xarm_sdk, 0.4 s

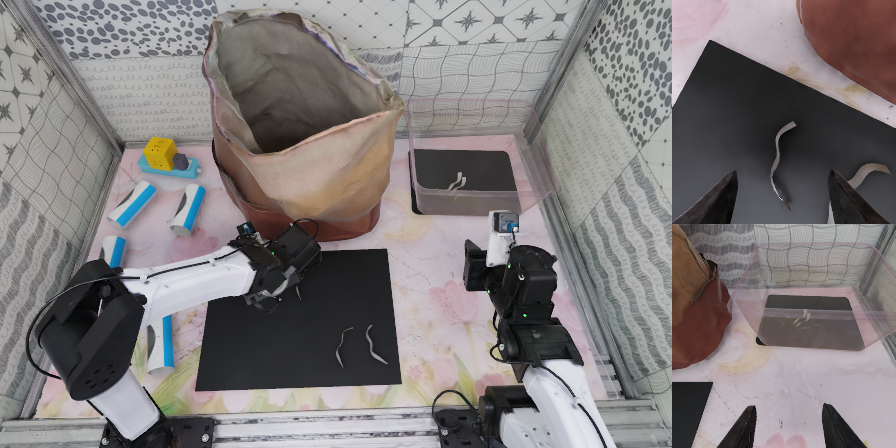R 288 -302 179, 90 1 -43, 1 -100 0, 43. L 298 117 61, 45 21 -87, 44 -90 1, 66. Camera -88 -40 850, 54 1 -84, -3 -100 -3
right.set_servo_cartesian([287.5, -301.9, 179.4, 179.9, -64.8, 0.5])
right.set_gripper_position(418)
left.set_servo_cartesian([297.9, 117.2, 60.8, 179.5, -29.8, 26.4])
left.set_gripper_position(633)

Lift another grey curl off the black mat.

right.set_servo_cartesian([287.6, -302.1, 179.5, 179.9, -64.8, 0.5])
right.set_gripper_position(425)
left.set_servo_cartesian([293.6, 121.3, 61.1, 181.4, -29.6, 25.6])
left.set_gripper_position(635)
